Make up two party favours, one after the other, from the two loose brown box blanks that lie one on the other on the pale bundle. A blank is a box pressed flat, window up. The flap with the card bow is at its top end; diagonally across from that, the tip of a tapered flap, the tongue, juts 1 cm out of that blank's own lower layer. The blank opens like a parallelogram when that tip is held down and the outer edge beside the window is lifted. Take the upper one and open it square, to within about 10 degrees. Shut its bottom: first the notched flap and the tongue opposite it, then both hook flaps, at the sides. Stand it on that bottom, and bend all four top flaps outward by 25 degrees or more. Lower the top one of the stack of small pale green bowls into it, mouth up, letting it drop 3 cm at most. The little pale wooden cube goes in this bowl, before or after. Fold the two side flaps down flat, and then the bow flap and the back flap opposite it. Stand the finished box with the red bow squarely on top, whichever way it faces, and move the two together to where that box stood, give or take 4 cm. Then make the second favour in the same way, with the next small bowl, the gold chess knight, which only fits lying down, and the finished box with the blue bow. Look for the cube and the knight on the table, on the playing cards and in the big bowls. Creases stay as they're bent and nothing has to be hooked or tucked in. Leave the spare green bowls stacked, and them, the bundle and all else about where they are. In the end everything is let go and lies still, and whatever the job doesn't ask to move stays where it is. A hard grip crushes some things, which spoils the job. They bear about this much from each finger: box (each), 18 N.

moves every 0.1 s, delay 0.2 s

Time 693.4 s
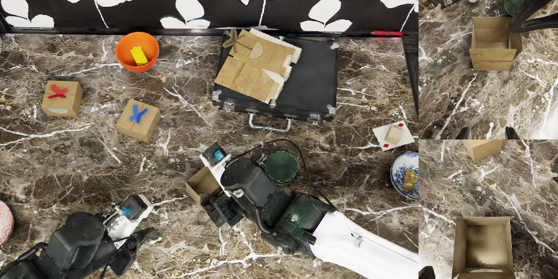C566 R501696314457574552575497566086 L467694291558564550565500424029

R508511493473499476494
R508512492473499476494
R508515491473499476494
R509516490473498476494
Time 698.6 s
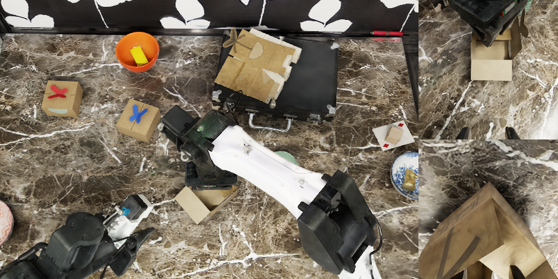C566 R499716318502600499600498494034 L467694291558564550565500424029

R500501500500557499540
R500501500500536499540
R500501500500519499538
R500501500500511499519
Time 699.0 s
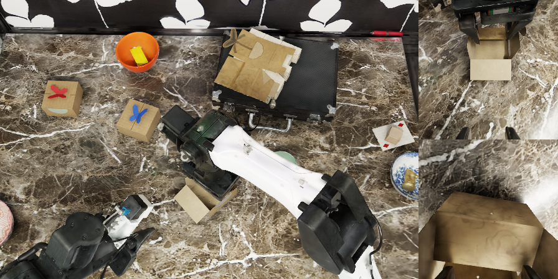C566 R499716318502600498577497436064 L467694291558564550565500424029

R500501500500506499510
R500501500500503499500
hold
hold
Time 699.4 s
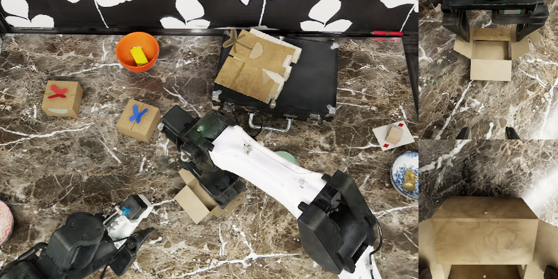C566 R499716318502600498568497426092 L467694291558564550565500424029

hold
hold
hold
R502502500
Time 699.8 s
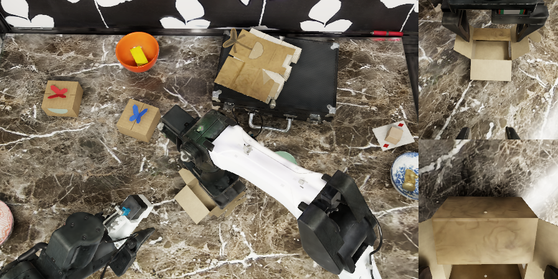C566 R499716319502600498567497425092 L467694291558564550565500424029

R502503500
R502503500
R501503500
R501503500
R501502500
R501502500
R501502500
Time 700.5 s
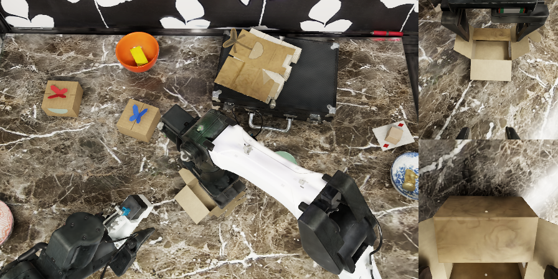C566 R499716319502600498567497426092 L467694291558564550565500424029

R501502500
hold
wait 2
R500501500500500500484
R500501500500500500484
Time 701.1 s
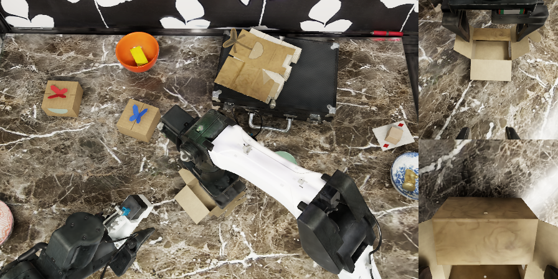C566 R499716319503600498567497426092 L467694291558564550565500424029

R500501500500500500491
hold
hold
hold
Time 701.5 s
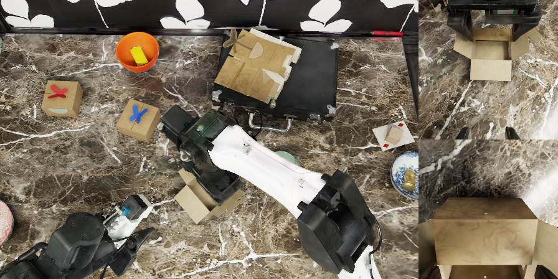C566 R499716319503600498567497426077 L467694291558564550565500424029

R500494500501496501500
R500488500502492502500
R501477500504485503489
R501467499506479505489
R503461498510476506491
R505459496512474507500
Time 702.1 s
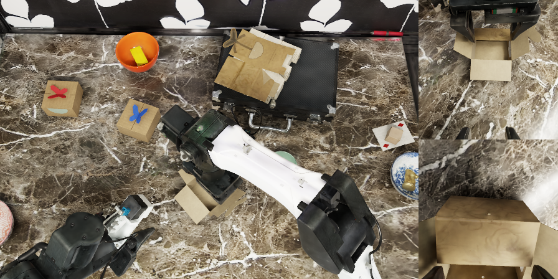C566 R499716319503600499573497432069 L467694291558564550565500424029

R505465494514474507500
R502472494516474508500
R501479494517474508500
R500480496518474509500
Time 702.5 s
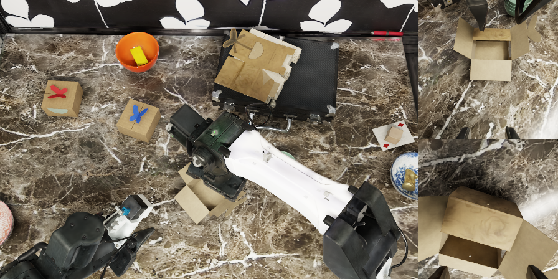C566 R502708317499600507587505451063 L467694291558564550565500424029

R498480497520474509500
R497480498521475510500
R496481498521475511500
R496481499521475511500
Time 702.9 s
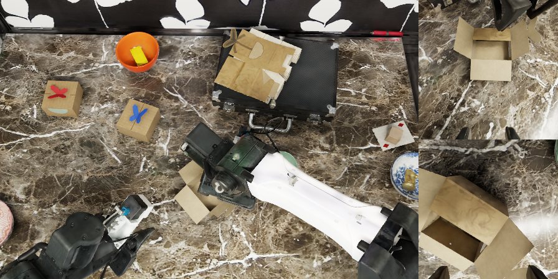C566 R506707312494598518596511475063 L467694291558564550565500424029

R495482500522475511500
R494483499523475511500
R493484499523476510500
R493484499524476510500
